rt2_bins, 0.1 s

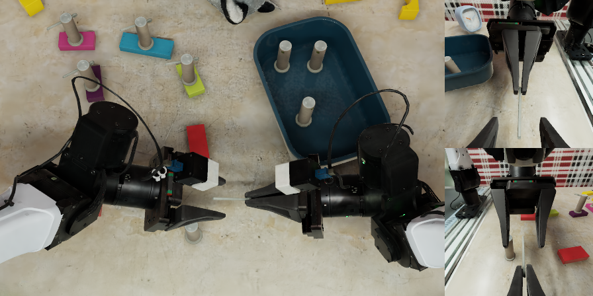R 211 -42 104, 2 98 -21, 100 -2 0, 3. L 213 13 103, -2 -90 -43, -100 2 1, 43. Camera -2 0 853, 36 0 -93, 0 -100 0

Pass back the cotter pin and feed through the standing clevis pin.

0 128 128 128 128 128 128 255 128 133 128 127 127 128 132
